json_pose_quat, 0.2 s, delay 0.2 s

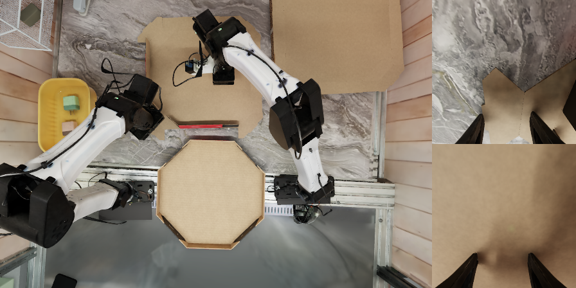R 390 -40 15, 1 -1 -100, 100 1 1, 59. L 224 204 15, -3 2 -100, 72 -70 -3, 51. Camera 139 -13 739, 2 0 -100, -3 -100 0
{"right": {"position": [0.390, -0.040, 0.015], "rotation": [0.006, 0.704, 0.711, -0.001], "gripper": 0.059}, "left": {"position": [0.224, 0.204, 0.015], "rotation": [0.013, -0.921, -0.390, 0.011], "gripper": 0.051}}

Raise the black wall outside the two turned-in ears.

{"right": {"position": [0.387, -0.036, 0.000], "rotation": [0.004, 0.707, 0.707, -0.009], "gripper": 0.060}, "left": {"position": [0.229, 0.197, 0.016], "rotation": [0.123, -0.915, -0.381, 0.053], "gripper": 0.048}}
